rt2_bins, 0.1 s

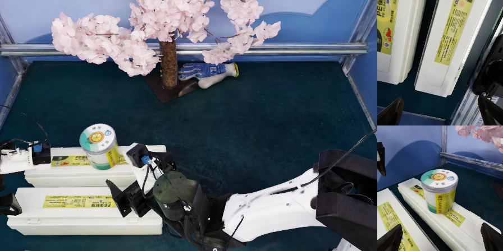R 214 116 165, 70 68 -21, 70 -71 0, 96. L 174 350 163, 4 -16 -99, -95 -31 1, 97. Camera -127 -5 739, 63 -1 -78, -1 -100 0

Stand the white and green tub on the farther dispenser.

0 128 128 128 128 128 128 1 128 128 128 128 128 128 0
